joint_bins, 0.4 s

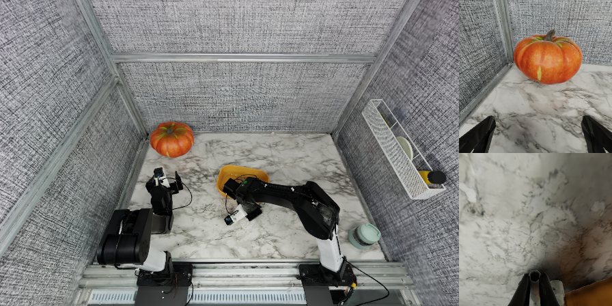R joints 53 118 83 -58 8 -67, 240 -31 16, 9 -15 -98, 86 50 0, 11. L joints 2 87 14 63 -12 -2, 366 350 124, 96 23 -18, 23 -97 0, 92. Camera -109 66 872, 63 0 -78, 0 -100 0

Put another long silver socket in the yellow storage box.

120 108 144 101 112 129 0 128 128 128 128 128 128 255
